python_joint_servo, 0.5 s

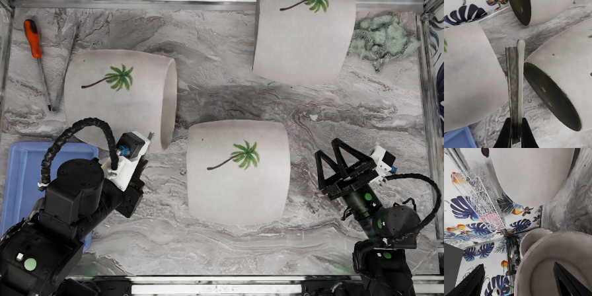R joints -1 58 14 41 -32 100, 318 -225 194, 86 50 -6, -16 15 -98, 75. L joints -27 65 66 -46 5 6, 284 145 247, 59 -39 -71, -56 -83 -1, 11. Camera 199 5 902, 17 -2 -98, 0 -100 2
right.servo_j([-0.017, 1.018, 0.244, 0.709, -0.551, 1.743])
right.gripper.move(0.075)
left.servo_j([-0.463, 1.140, 1.153, -0.799, 0.095, 0.109])
left.gripper.move(0.011)

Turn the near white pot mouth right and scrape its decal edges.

right.servo_j([-0.057, 1.002, 0.241, 0.724, -0.607, 1.756])
left.servo_j([-0.233, 1.142, 1.105, -1.044, 0.115, 0.280])
left.gripper.move(0.000)
